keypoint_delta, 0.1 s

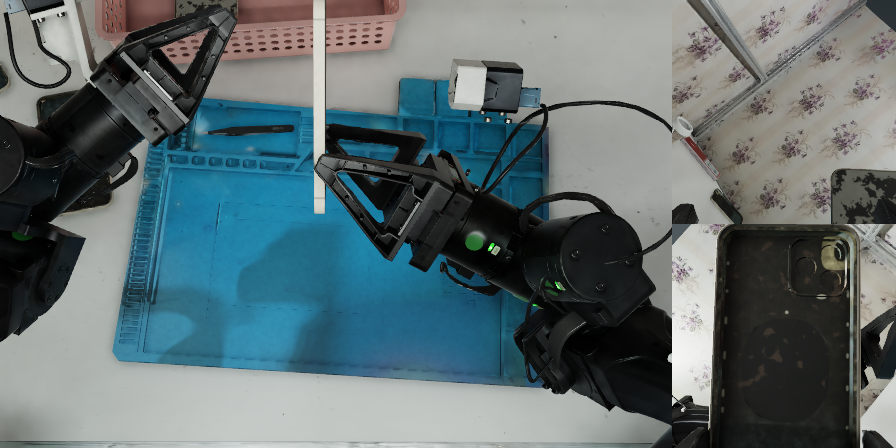R 1 546 239, -87 -30 38, 1 78 63, 70. L -89 538 340, 75 -25 61, 20 -79 -57, 86. Camera 859, 0 95 32, 100 0 0

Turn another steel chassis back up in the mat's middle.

R500500500500531526500468474 L507490487499485479509486496
